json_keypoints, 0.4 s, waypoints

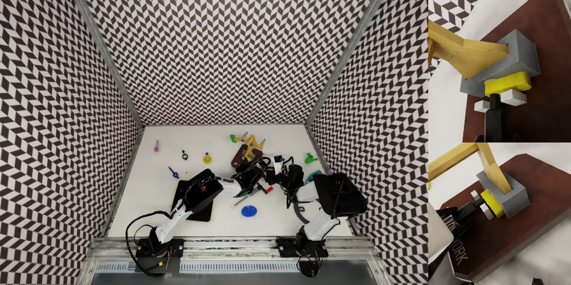R 355 -197 53, 72 57 -39, 48 -82 -32, 40. L 397 -100 41, 92 -9 -39, -36 -59 -72, 19. Camera -120 56 881, 63 1 -78, 0 -100 -2
{"right": {"points": [268.1, -265.4, 99.3, 340.5, -172.1, 62.4, 369.1, -221.3, 43.1]}, "left": {"points": [286.8, -89.2, 88.1, 389.7, -112.0, 27.5, 403.9, -88.8, 55.5]}}

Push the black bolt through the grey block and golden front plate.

{"right": {"points": [267.9, -265.4, 99.0, 340.2, -172.0, 62.2, 369.1, -221.5, 42.8]}, "left": {"points": [265.3, -85.8, 107.2, 365.1, -117.4, 45.3, 381.2, -93.1, 71.2]}}
